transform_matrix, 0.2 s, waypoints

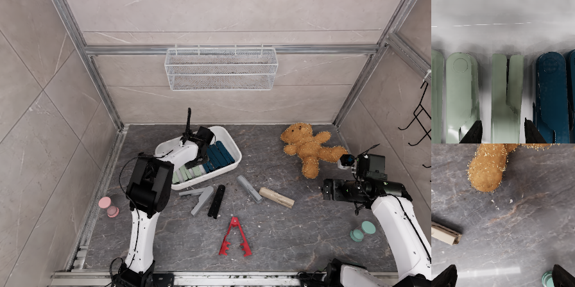R 265 -352 167, 48 -4 -88, -8 -100 0, 91. L 471 170 54, 40 21 -89, 42 -91 -2, 39. Camera -111 65 879, 64 0 -77, 0 -100 -1
right matrix: 0.873 -0.082 0.481 0.265 -0.073 -0.997 -0.038 -0.352 0.483 -0.002 -0.876 0.167; gripper: 0.091
left matrix: 0.813 0.423 0.401 0.471 0.370 -0.906 0.206 0.170 0.450 -0.019 -0.893 0.054; gripper: 0.039

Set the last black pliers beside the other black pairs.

right matrix: 0.874 -0.081 0.480 0.265 -0.072 -0.997 -0.037 -0.352 0.481 -0.002 -0.877 0.167
left matrix: 0.832 0.332 0.444 0.423 0.296 -0.943 0.150 0.143 0.469 0.006 -0.883 0.132; gripper: 0.041
